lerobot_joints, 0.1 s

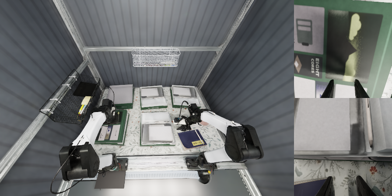R joints 5 89 50 -48 -35 -85, 241 -183 71, -2 58 -81, 100 3 -1, 37. L joints 4 79 59 -58 0 -1, 269 325 117, 20 1 -98, 9 -100 1, 29. Camera -46 68 798, 63 0 -78, -1 -100 -1
{"right_j1.pos": 5.1, "right_j2.pos": 88.6, "right_j3.pos": 49.7, "right_j4.pos": -47.7, "right_j5.pos": -34.9, "right_j6.pos": -85.1, "right_grip.pos": 40, "left_j1.pos": 4.4, "left_j2.pos": 78.7, "left_j3.pos": 59.1, "left_j4.pos": -58.4, "left_j5.pos": 0.2, "left_j6.pos": -0.8, "left_grip.pos": 32}

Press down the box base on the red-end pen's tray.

{"right_j1.pos": 5.1, "right_j2.pos": 88.6, "right_j3.pos": 49.7, "right_j4.pos": -47.5, "right_j5.pos": -34.9, "right_j6.pos": -85.1, "right_grip.pos": 40, "left_j1.pos": 3.9, "left_j2.pos": 79.0, "left_j3.pos": 56.0, "left_j4.pos": -55.0, "left_j5.pos": 0.0, "left_j6.pos": -1.0, "left_grip.pos": 33}
